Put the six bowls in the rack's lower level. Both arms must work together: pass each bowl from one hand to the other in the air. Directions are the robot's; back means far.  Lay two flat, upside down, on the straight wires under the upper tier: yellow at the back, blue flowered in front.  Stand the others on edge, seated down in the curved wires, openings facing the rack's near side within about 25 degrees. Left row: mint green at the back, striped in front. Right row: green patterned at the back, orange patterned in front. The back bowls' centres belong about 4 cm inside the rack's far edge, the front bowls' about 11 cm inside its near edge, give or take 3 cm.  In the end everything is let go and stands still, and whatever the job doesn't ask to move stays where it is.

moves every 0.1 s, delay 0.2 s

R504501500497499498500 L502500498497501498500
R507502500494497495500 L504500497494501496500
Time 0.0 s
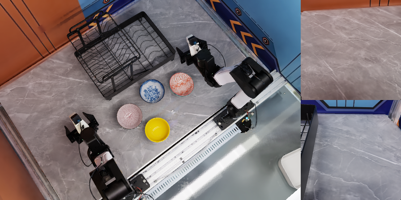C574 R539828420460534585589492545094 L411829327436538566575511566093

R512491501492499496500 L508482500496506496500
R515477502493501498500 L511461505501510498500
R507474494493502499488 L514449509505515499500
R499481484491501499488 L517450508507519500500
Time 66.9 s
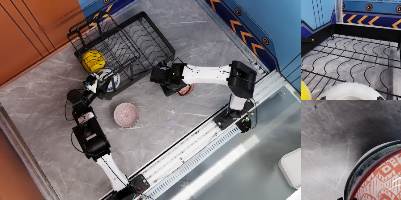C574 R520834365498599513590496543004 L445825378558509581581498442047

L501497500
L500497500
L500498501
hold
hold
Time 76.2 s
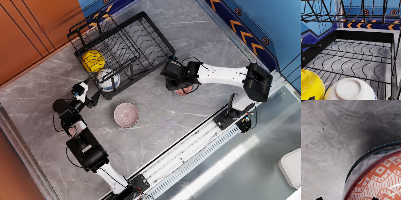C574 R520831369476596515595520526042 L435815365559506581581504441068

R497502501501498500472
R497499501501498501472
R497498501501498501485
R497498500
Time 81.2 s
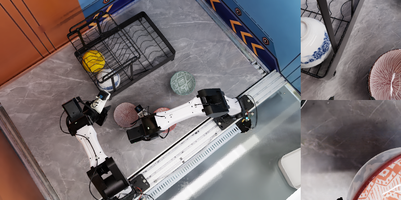C574 R501838321505597523580482558005 L448817342542568560581501442032

R514511504503500493496
R514508504503500493496
R513506503503500493496
R511503503503500494496
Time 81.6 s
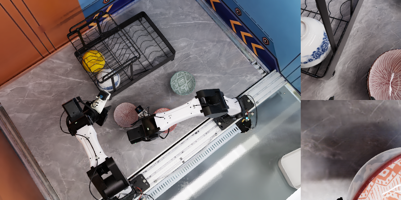C574 R502840321507597523580481558005 L448817342542568560581501442032

R511503503502500494496
R511503503502500494496
R511503503502501494496
R510502503502500494496
R508501502501500496496
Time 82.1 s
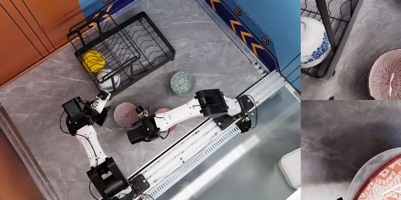C574 R502841321508597524579480557005 L448817342542568560581501442032

R505500501
hold
hold
hold
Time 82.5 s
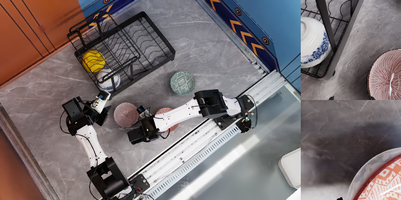C574 R504842322512596525578475557005 L448817342542568560581501442032

hold
R501499499500500500520 L501504496494499501500
R501499499500500500520 L502507491489498503500
R500499499500500500516 L506508486482498506505
R498499499 L509509482477498508505
R500493499500501500500 L511506484476498509507
R503486498501501498500 L510505485477498509505
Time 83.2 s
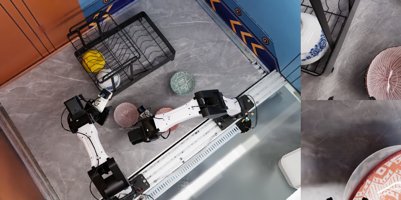C574 R505842322513596526578474557024 L450816341539574555581501441034

R498472498501499500506 L507506488481497506505
R491459498501497504506 L504507489485497504500
R490464499501497505500 L501508490488497502500
R492462508502494507500 L500508491491497500500
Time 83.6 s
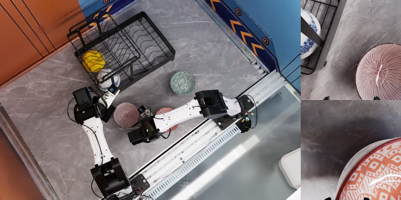C574 R506838322515595527577472557028 L454814341532585542579500439041

R493457515502492510500 L499507493493497500500
R490453518502490513500 L499507493495497499500
R493451523503489515506 L499506495495497499500
R496455530505489514506 L500506495496498499500
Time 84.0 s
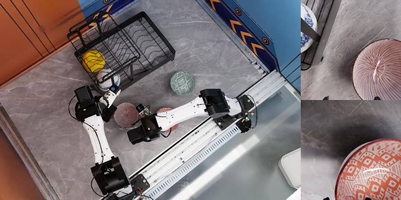C574 R504829323509595529576475560029 L454815340530587538580499440042

R499460534506489514500 L500506496496498499500
R499465537507488514500 L500504497
R499468539507487515500 L500502498
R498469539508487516500
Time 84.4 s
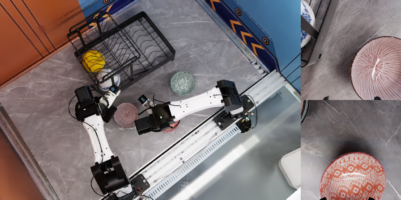C574 R506816331496594532573481566035 L454816339530588536581497441042

R498471539508487516505
R499474539509487516505
R500476540509487516500
R501476540509486516500
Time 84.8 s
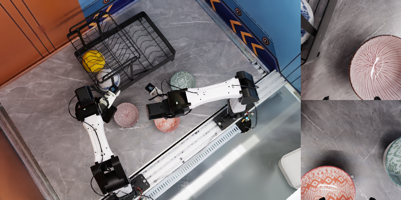C574 R512809344484591537567483572038 L454816339530589535581496441042

R500475540509486516500
R500474539510486517500
R500472537510485517500
R500470536511484518500
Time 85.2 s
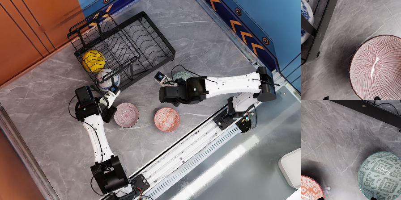C574 R519805357472587541562483577039 L454816339530589535581496441042

R498468533510483518500
R497466531510482520500
R495463530511481521500
R493462527511481521500
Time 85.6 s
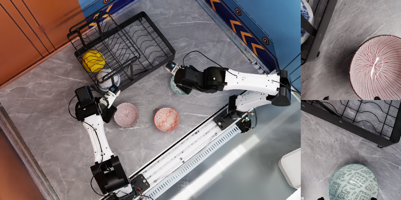C574 R527799371459579545556483581039 L454816339530589535581496441042

R492459527513480522500
R493458528515480522500
R493459527516481522500
R494460525517483520500
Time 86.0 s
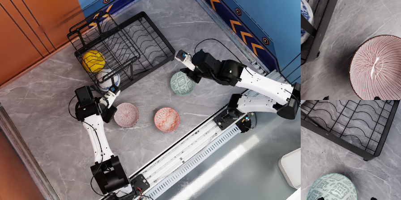C574 R533795380447572546551484584039 L454816339530589535581496441042

R493462522516485519500
R494464520516487517500
R493465517515488515500
R492466514515490514500
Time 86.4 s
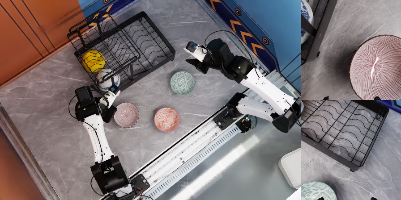C574 R538792389438563547548483586039 L454816339530589535581496441042

R492468512514492512500
R493471510513493511500
R494472510512495510500
R494473511511496510500
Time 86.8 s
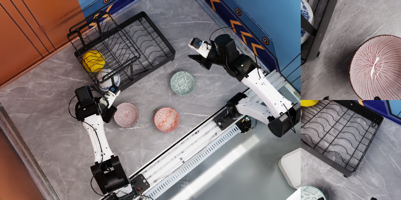C574 R540790392433558547546482587039 L454816339530589535581496441042

R495474511511497509500
R496474512511497509500
R495475510511497509500
R493475508511496508500
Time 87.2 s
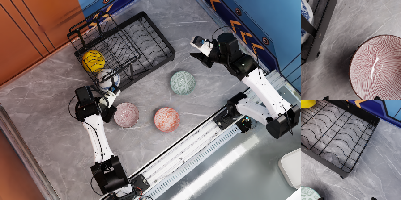C574 R542789394433556548547482586039 L454816339530589535581496441042

R491475506511496508500
R490474506511496508500
R490474506511496508500
R490474506511496508500
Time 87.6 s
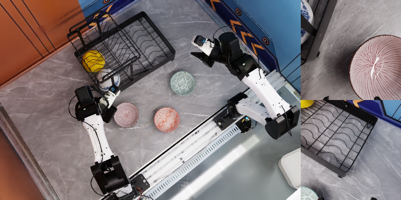C574 R543790395433556549548482586039 L454816339530589535581496441042

R491476506510496507500
R493480506508497506500
R495485505506499505500
R497489504505500503500
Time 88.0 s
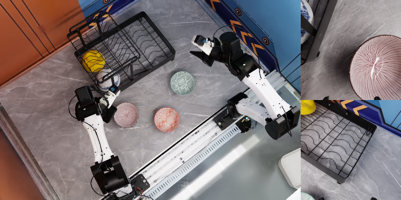C574 R541787395430551549546480586039 L454816339530589535581496441042

R498493503503500502500
R500497502
hold
hold
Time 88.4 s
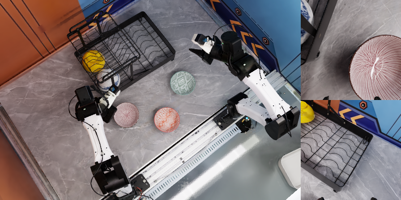C574 R540783397427546551546477586039 L454816339530589535581496441042

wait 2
L503500501502504498500
L506500503504508496500
L508503505506514492500
L509505507507518490500
L507506509509519488500
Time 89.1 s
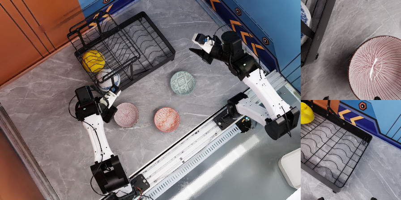C574 R540783397427545551546477586039 L455817339533588535579495438042

L506505508510519487500
L508508509509516489500
L510511511508513490500
L514515509506508493500
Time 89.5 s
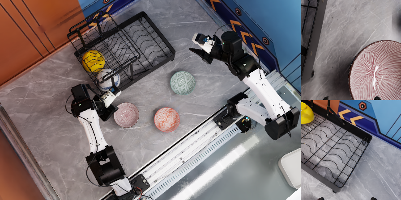C574 R540783397427545551546477586039 L455821342547582534567492426042

L515515509505505495500
L514514506504503497500
L515516503502503496500
L515516501500502496500
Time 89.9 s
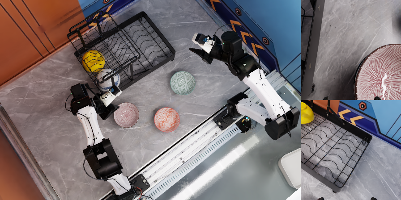C574 R540783397427546551546477586039 L457825345553578535562493422042

L513515500499501496500
L513513499498501496500
L512512499498501496500
L512513498498501496500
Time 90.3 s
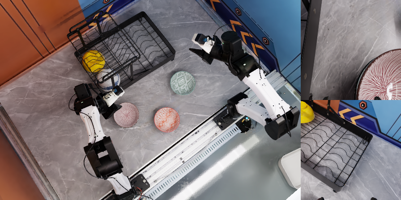C574 R540783397427546551546477586039 L459828347553577535560494420042

L512514496497501496500
L511512495497500496500
L510509495497500496472
L508507495497500496472
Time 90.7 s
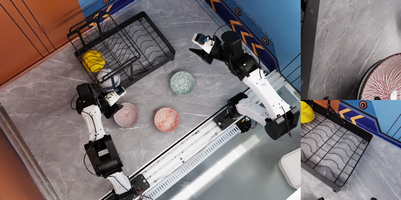C574 R540783397427546551546477586039 L460831348554577534560494420042

L508506495497500496485
L507505495498500496500
L507505495498500496500
L506505495498501497500
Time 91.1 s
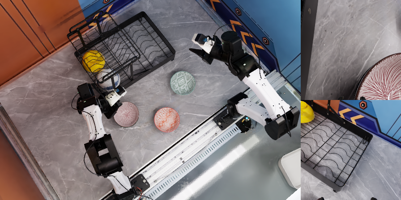C574 R540783397427546551546477586039 L461832348554577534560493420015

L505503497499501498486
L503501498499500499486
L502500499500500499495
hold
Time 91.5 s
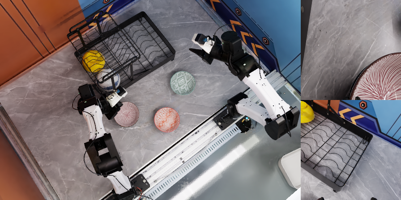C574 R540783397427546551546477586039 L463833347557576533559490420006

hold
hold
hold
hold
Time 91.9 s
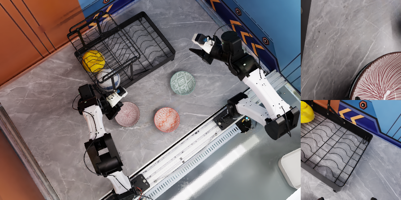C574 R540783397427546551546477586039 L463833347557575533559490420006

hold
L500495497498500500496
L502489494496500499496
L502477493496500499496
L501463494496500499496
L499450496
L498442497501501502496
L496444485500501502496
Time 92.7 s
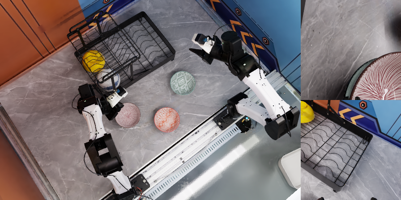C574 R540783397427546551546477586039 L463830345559576529559485421006

L493448474499502503496
L487461462497502503496
L481472456496502504496
L480479461497501504496
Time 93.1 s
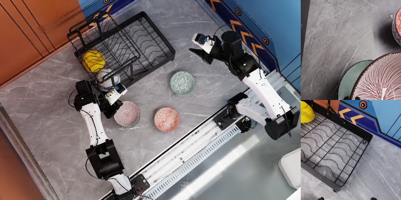C574 R540783397427546551546477586039 L463818342559576527558484420006

L481492461496502504496
L483502459495502504496
L484507460495502503496
L482513463495501503496
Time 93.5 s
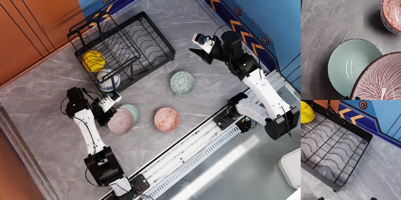C574 R540783397427546551546477586039 L457816331557579524558483420005

L483517466496501504496
L484518470496501504496
L486523475497501504496
L486527480498500503496
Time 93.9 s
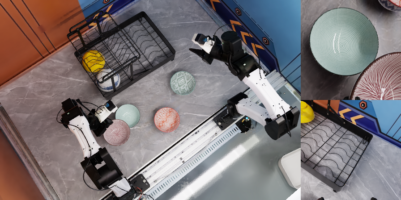C574 R540783397427546551546477586039 L453823322556580519559478422005

L490520485
L492519489
L495519493498500501496
L497519492497500500496
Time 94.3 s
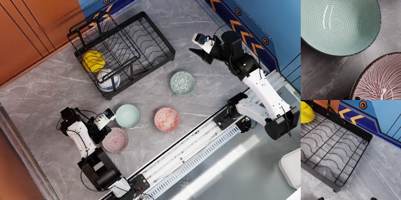C574 R540783397427546551546477586039 L450832317554582518559478423005

L498517492496500499496
L498510493497500499496
L498505493
L498502493
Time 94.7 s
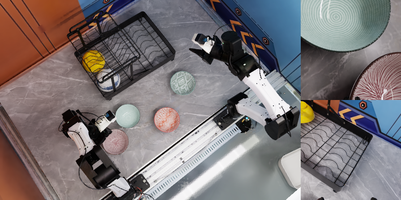C574 R540783397427546551546477586039 L450837316555582517559477423005

L498500493497500499496
L498500493497500499496
L498501493497500499496
L498501493497500499520
L499500493497500499520
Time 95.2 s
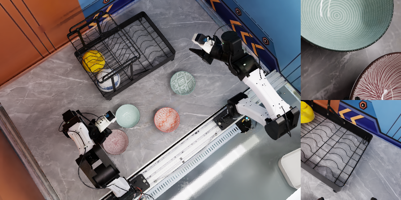C574 R540783397427546551546477586039 L450838316555582517559477423005

L499500494497500500515
L500500496
L500500498
hold
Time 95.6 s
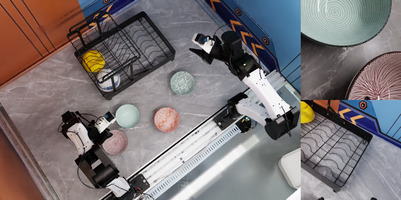C574 R540783397427546551546477586039 L450838314555582516559475423024

hold
hold
L499493497499501499500
L499486493498502498500
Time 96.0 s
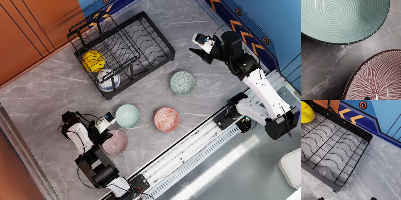C574 R540783397427546551546477586039 L450838314555582515559474423024

L491475498499500501506
L484466505501498504506
L490463516504497512507
L499463524507496519500
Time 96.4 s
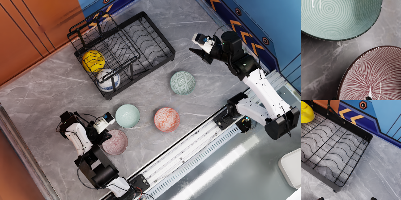C574 R540783397427546551546477586039 L449835313556582513559472424027

L517470522509495523505
L530478523511496525500
L524489516509495519500
L522496513509493519500
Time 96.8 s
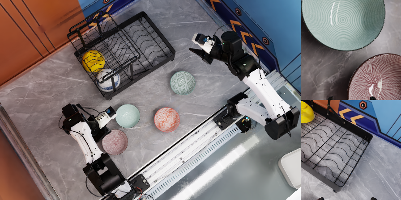C574 R540783397427546551546477586039 L453824318539590519562490422035

L523498515510492520500
L520497514510493518500
L521492516512495516506
L515492517512494513506
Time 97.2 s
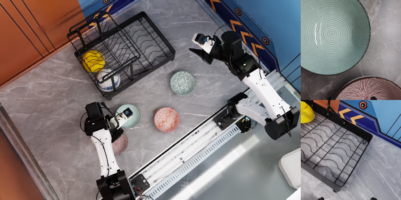C574 R540783397427546551546477586039 L463825317525595520561500421035

L515494515511495511500
L515492515511497509500
L510491516511496508500
L508492515511497506500
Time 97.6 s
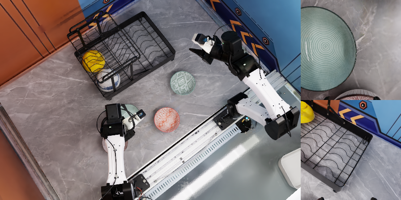C574 R540783397427546551546477586039 L470825317514596523560511421040

L507492513510498504500
L507492512510499502500
L507491512510499502500
L509491512510500502500
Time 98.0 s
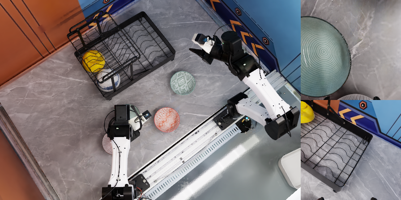C574 R540783397427546551546477586039 L474825317509596525558515420040

L510492512510500501500
L507492513510499501500
L503492514509499500500
L502490515509498500500
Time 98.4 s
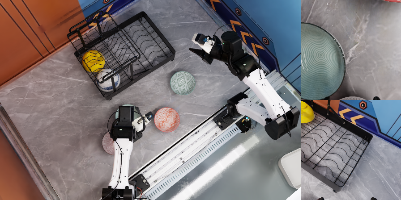C574 R540783397427546551546477586039 L476826317508596526556517419040

L502490515509498500500
L501490515509498500500
L502490515509499500500
L502491513508499500500
L502493510507499500500
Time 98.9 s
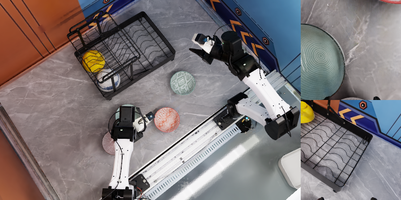C574 R540783397427546551546477586039 L476825317507596527557518420041

L501496507504499500500
L500498503
hold
hold
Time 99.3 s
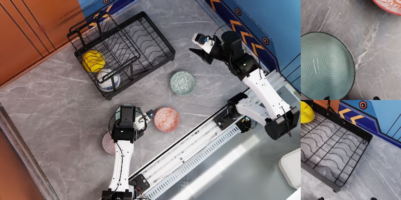C574 R540783397427546551546477586039 L477823320507594534558524422041

hold
L501504504501500500500
L503508508503500499500
L506518510
L509527509
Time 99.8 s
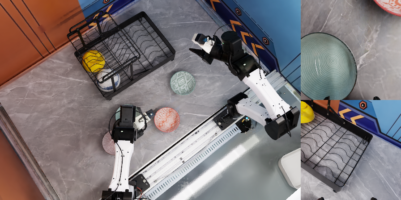C574 R540783397427546551546477586039 L477823321507593535558525422041

L507523508
L505522508
L502519510
L502520508501500500500
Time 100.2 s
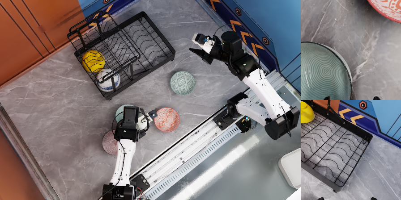C574 R540783397427546551546477586039 L479830322507593535558525422041

L501519506
L500515506499501500500
L500513506
L500513505
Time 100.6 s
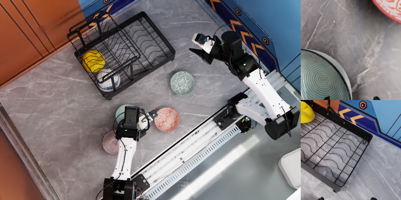C574 R540783397427546551546477586039 L480835324507593536558525422041

L499512503
L498512502498500501500
L497513501
L497511500
